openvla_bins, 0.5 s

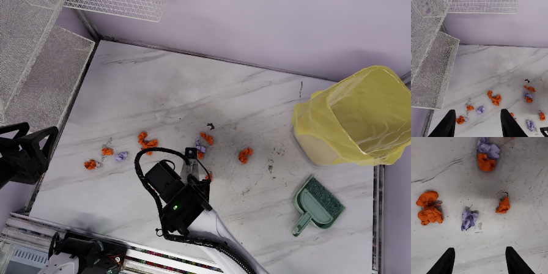R -42 147 647, 1 5 100, 100 5 -1, 58. L -301 -11 398, 13 -61 78, 99 16 -4, 46. Camera 770, 0 -26 -97

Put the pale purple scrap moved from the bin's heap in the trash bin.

119 132 133 125 128 127 161 128 128 128 128 128 128 128
